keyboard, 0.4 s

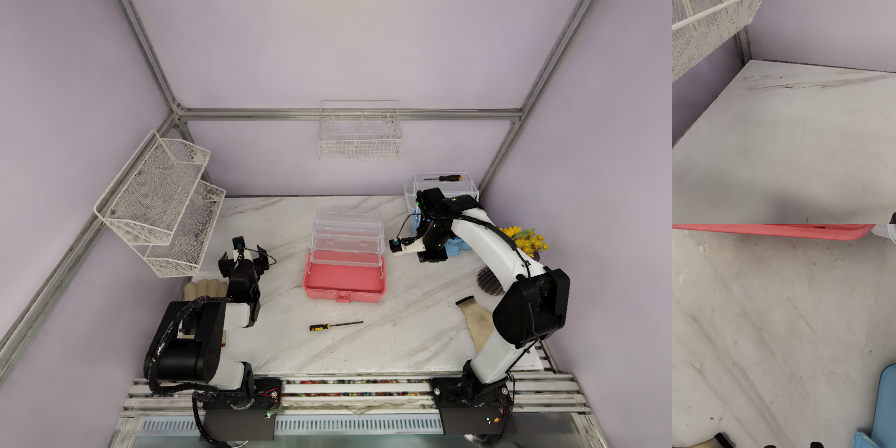R 262 706 442, -4 99 10, -4 -10 99, 16. L -296 748 483, -36 25 90, 93 11 34, 92. Camera 877, 0 78 63, 100 -1 0

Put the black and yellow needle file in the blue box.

R> a36 f2 s44 k2 q1
